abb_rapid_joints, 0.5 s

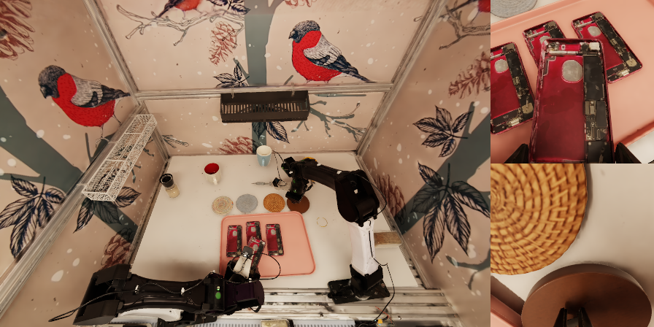R joints 19 122 91 -58 1 -32, 380 -174 28, -1 -1 -100, 77 -64 0, 9. L joints -92 61 25 -27 -39 -51, 103 84 79, 62 -35 -70, -50 -87 -1, 66. Camera -104 80 863, 67 -4 -74, -11 -99 -4
T_ROB_R: MoveAbsJ [19.1,122.3,91.0,-58.3,1.1,-31.5], vmax, fine, tool0;
T_ROB_R: g_MoveTo 9.5;
T_ROB_L: MoveAbsJ [-91.6,60.8,24.8,-27.0,-39.2,-51.5], vmax, fine, tool0;
T_ROB_L: g_MoveTo 65.9;

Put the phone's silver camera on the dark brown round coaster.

T_ROB_R: MoveAbsJ [19.1,122.3,90.8,-58.3,0.8,-31.7], vmax, fine, tool0;
T_ROB_R: g_MoveTo 23.2;
T_ROB_L: g_MoveTo 25.4;
